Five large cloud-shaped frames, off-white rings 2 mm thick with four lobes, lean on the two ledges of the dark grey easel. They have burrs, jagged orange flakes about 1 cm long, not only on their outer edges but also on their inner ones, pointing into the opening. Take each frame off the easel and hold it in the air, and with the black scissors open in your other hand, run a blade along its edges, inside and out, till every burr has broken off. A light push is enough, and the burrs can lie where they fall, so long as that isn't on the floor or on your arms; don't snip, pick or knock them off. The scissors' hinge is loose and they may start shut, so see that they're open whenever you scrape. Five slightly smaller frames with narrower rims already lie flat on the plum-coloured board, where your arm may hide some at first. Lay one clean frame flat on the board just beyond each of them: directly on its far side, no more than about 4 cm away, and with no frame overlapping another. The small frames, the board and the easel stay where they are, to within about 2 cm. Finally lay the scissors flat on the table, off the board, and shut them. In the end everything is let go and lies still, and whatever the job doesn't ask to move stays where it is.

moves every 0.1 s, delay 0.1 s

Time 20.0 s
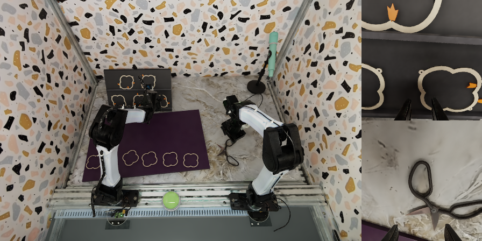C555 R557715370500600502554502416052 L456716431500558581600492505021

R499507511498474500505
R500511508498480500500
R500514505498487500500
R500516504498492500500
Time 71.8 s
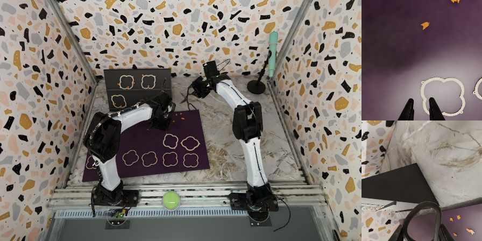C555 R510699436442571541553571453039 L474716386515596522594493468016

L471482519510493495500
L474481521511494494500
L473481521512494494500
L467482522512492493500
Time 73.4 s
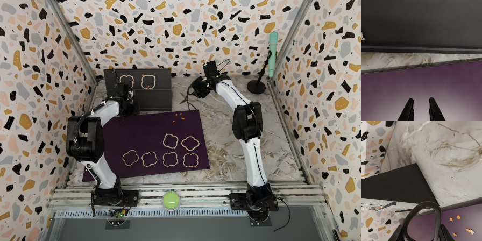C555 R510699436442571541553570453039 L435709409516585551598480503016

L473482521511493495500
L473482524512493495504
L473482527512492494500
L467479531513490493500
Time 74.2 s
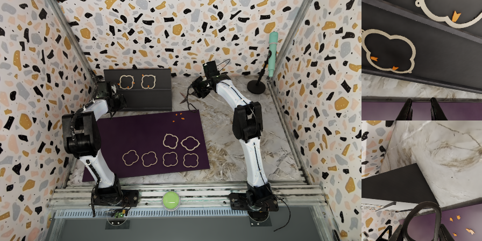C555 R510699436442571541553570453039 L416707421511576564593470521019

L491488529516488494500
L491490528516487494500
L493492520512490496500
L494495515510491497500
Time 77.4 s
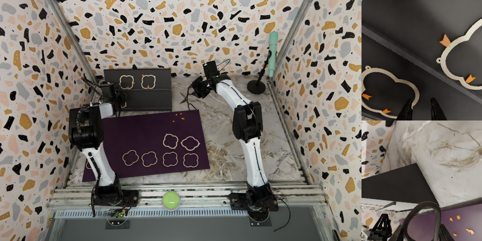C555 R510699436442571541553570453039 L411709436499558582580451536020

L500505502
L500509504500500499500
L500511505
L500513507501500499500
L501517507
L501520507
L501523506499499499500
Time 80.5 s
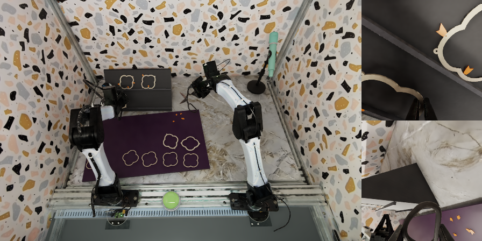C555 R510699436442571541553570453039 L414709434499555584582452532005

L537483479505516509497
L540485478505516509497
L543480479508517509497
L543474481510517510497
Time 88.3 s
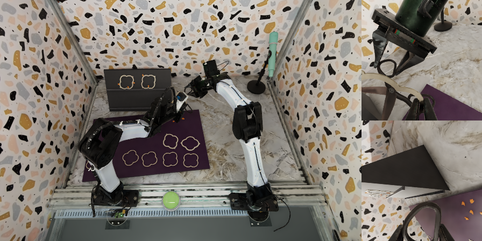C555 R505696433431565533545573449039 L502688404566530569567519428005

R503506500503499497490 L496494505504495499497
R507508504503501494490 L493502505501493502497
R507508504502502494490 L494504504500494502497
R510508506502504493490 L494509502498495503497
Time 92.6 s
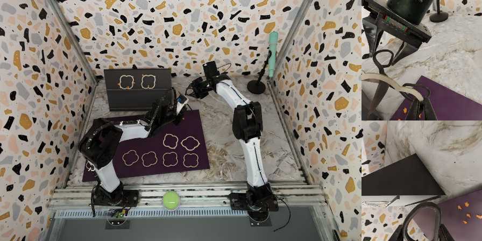C555 R507698433435568534542570442039 L503693401566536565565516425005

R495493498504494502490 L506479503508502494497
R499495501505496499490 L500483507507498496497
R499496501506496499490 L496487510506494497497
R499496501505496499490 L496487510506494497497
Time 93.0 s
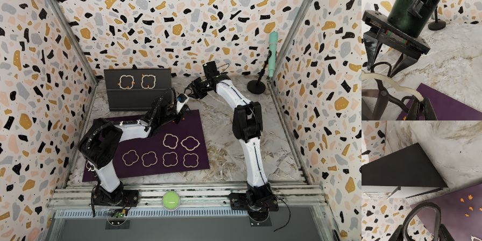C555 R505697431431565531542571443039 L504690401569531566564517425005

R499496502505496499490 L497486509506495497497
R499495502505496499490 L497484509507496496497
R499495501505496499490 L498483508507497496497
R498495501505496499490 L496485509506496497497
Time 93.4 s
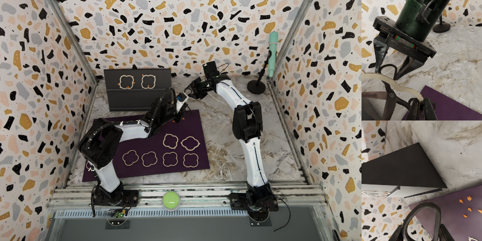C555 R505698431431566531544572446039 L503688403567528569567519428005

R498495501505496500490 L494487509505494498497
R503497505506499497490 L491496509502493500497
R507500509506502494490 L489503509500492502497
R512503513506506492490 L489508507498493504497
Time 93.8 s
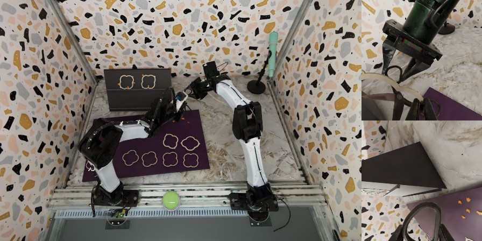C555 R505698431431566531547573449039 L502687404564527572569520431005

R514504514505508491490 L489512505496493505497
R515503514505509491490 L490514503495494505497
R513503513504509492490 L491513502496495504497
R512502512504508493490 L492511502496496504497
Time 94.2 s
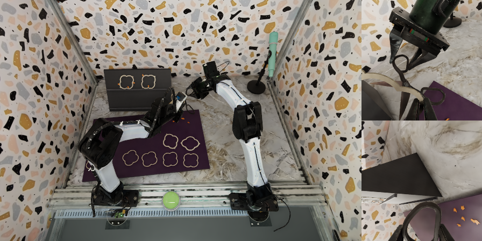C555 R507699433436569535549571449039 L500690405560531574572521433005

R512501512503508493490 L493510501496497504497
R507499508502506497490 L497505501498499502497
R502497504501504500490 L500499501500501500497
R501497503 L501496501
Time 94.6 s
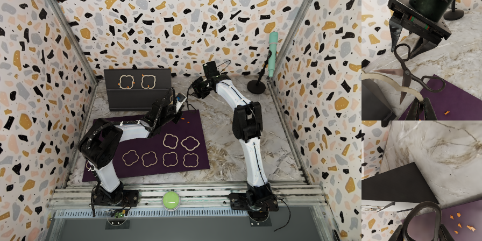C555 R510700435442571539550569448039 L498693405557536574572521434005

R501497503 L501496501
R501497503 L501496502
R501497503 L501496502
R501497503 L501496502
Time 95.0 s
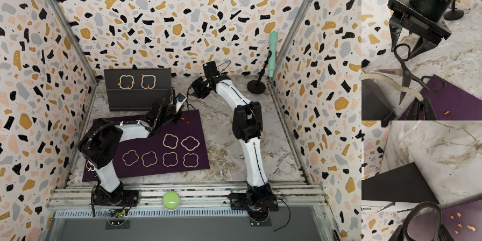C555 R510700435442571540550569448039 L498693405557536574572521434005

R501498503 L501496502
R501498502 L501496501
R501498501 L501496501
R501498500 L501496501
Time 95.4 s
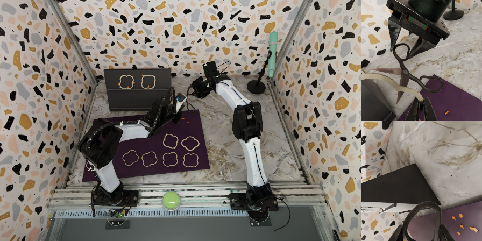C555 R510700436442571541548570447039 L499693405557536574572521434005

R501497500 L501496501
R501497500 L501497501
R500495500 L501497501
R500495500 L500497502
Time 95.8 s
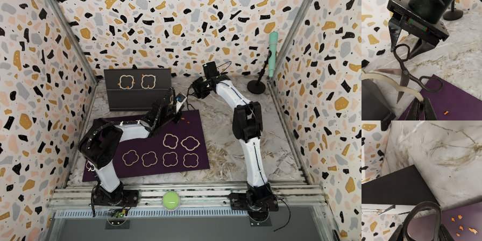C555 R510701436443571541548569447039 L499693404558536573572520433005

R500495500 L500497502
R500495500 L501497501
R500495500 L501497501
R500495500 L501498501
R500495500 L500498501
R500495500
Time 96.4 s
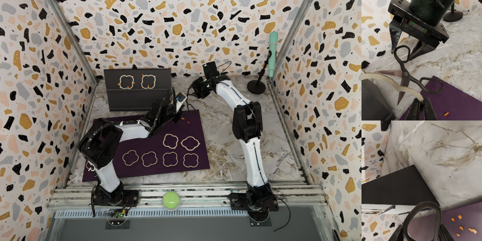C555 R510701436443571541548569447039 L499692405558535574572521434005

R500496500
R499496500
R499496500
R500496500
R500496500
R500496500
R499497500
hold
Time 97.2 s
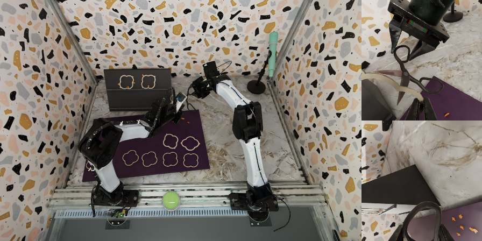C555 R510700436443571541548570447039 L499692405558535574572521434005

hold
hold
hold
hold
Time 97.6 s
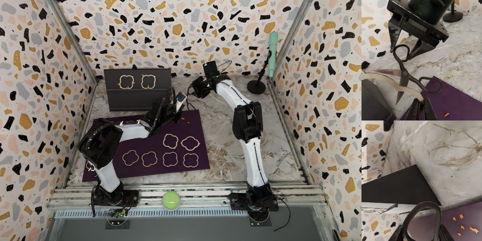C555 R510699436443571542548570447039 L499692405558535574572521434005

hold
R500502499
R500502499
R500502499501497498490 L494498493495499502497
R501502499504494496490 L489495486490498504497
R500502500503495497490 L484496480486497506497
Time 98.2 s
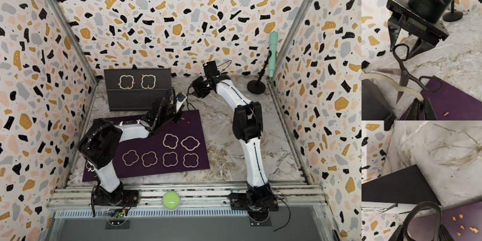C555 R510699436443571541549570448039 L499692404558536573572520433005

R500503500502496498490 L480500477483496507497
R500503500 L478516476479495509497
R500504500 L476531475475494511497
R499505499 L475540475473493513497
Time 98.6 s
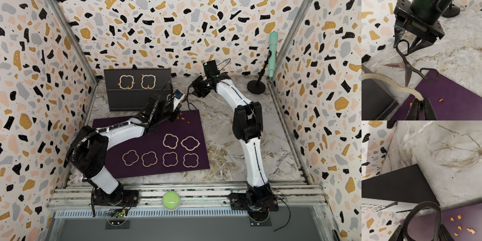C555 R510698436443571541553570452039 L495686399555546570572517432005

R499505499 L474540475473493513497
R499504500 L473537475474493512497
R499504500 L472535474475492512497
R499504500 L471534474475492512497
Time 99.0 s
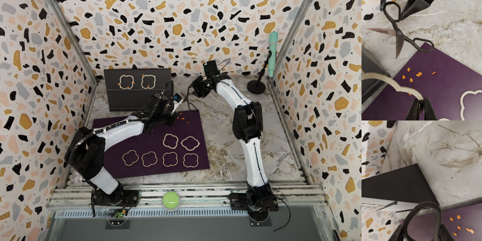C555 R510698436443571541553570453039 L490694392547565559572510432005

R499505500 L470533475475492512497
R500506500 L469533475475492512497
R500506500 L469535474475492513497
R500506500 L470539472474492513497
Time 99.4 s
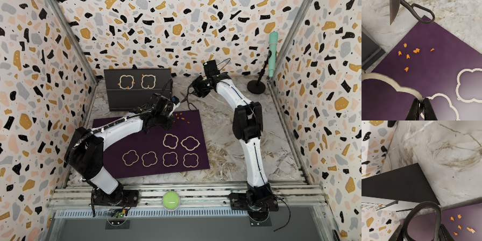C555 R510698436442571541553571453039 L484699387538579548575504434005

R500506500 L470542471472492514497
R500505500 L469541470472492514497
R500505500 L469539470472492514497
R500505500 L469537468472492513497
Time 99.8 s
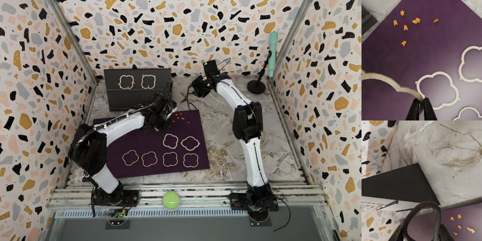C555 R510698436442571541553571453039 L478706382527590534578500437005

R500505500 L470536467472493513497
R500505500 L471537467472493513497
R500504500 L473537467473493512497
R500503500 L478529472478494510497
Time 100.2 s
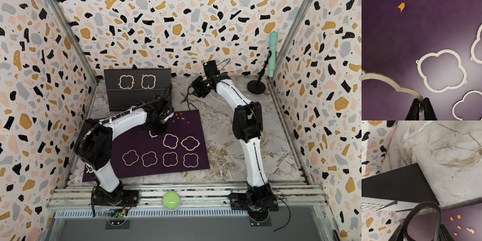C555 R510699436442571541553570453039 L472714377516597517581496442005

L482528476482495508497
L486526481486496506497
L488528483487496505497
L488528484488496505497
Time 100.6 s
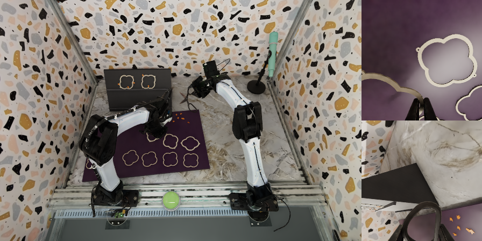C555 R510699436442571541553570453039 L469719374511599507582495444005

L489527484488496505497
L488526483489496505497
L488524483489496505497
L488524482490496505497
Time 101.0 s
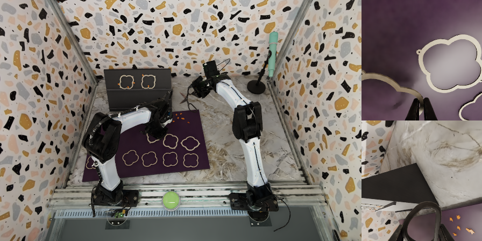C555 R510699436442571541553570453039 L469722374510599505583494444005

L488524483490497504497
L488525482490497504497
L488523482490497504497
L488520483490497504497
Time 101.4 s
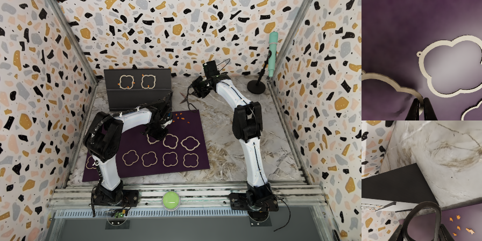C555 R510699436442571541553570453039 L469724374510599504583494445005

L488518483491497505497
L488517483491497505497
L488517482490497505497
L487517481490497505497
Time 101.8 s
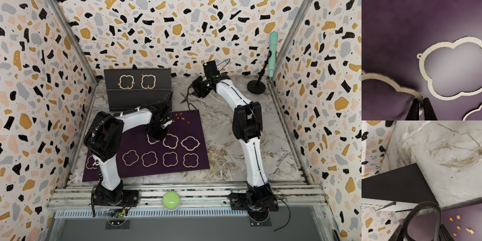C555 R510699436442571541553570453039 L469726374510599504583494445005

L488514483491497504497
L491508488494498503497
L496502493497499501497
L499500496
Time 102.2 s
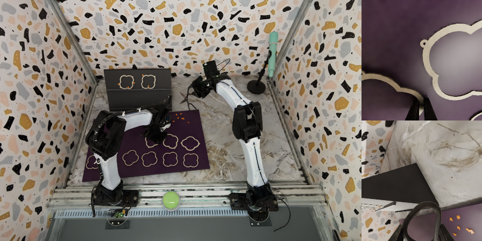C555 R510699436442571541553570453039 L466729371507600498585493447005

L500500497
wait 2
L500500499499500500514
L500500499499500500512
L499500499499500501508
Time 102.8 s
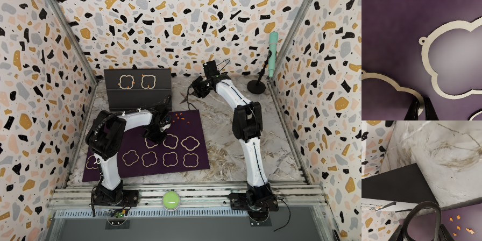C555 R510699436442571541553570453039 L467729370508600497585492448011

L497500501
L497500501
L497500501
L497481501
L498462501
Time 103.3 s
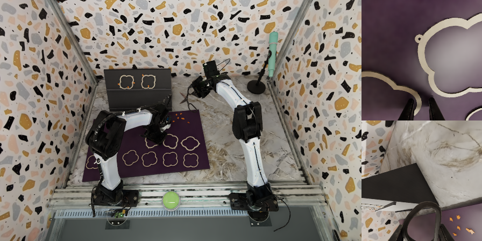C555 R510699436442571541553570453039 L467729370508600496585491448016

L496457517506499499500
L492457531513497498500
L487462540517496497500
L489471534515497498500
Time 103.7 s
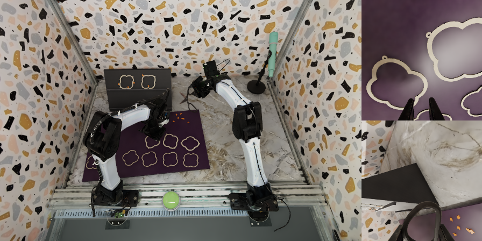C555 R510699436442571541553570453039 L464721373506600497587493451016

L491472537516498498500
L492470542518499497500
L490465550521498496500
L493467544519499496500
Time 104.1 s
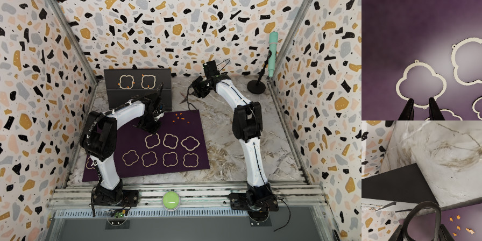C555 R510699436442571541553570453039 L459717380505600505589497455016

L494466545520499497500
L494464547522499497500
L491461553524498496500
L493464547521498497500
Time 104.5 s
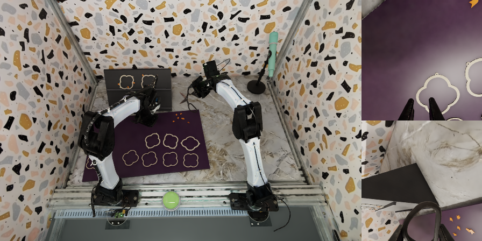C555 R510699436442571541553570452039 L455712390506599516591501459016

L493462548522498497500
L493461550523498497500
L490460555524498497500
L492464548521498498500
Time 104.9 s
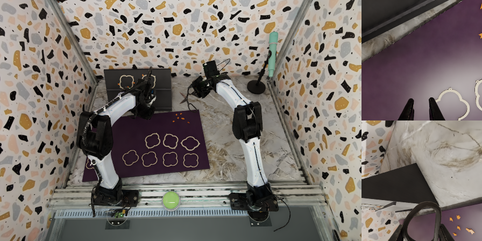C555 R510699436442571541553570452039 L452707400507596528593504463016

L492464549522498498500
L492466550521498498500
L489465555522497498500
L490468549520498499500
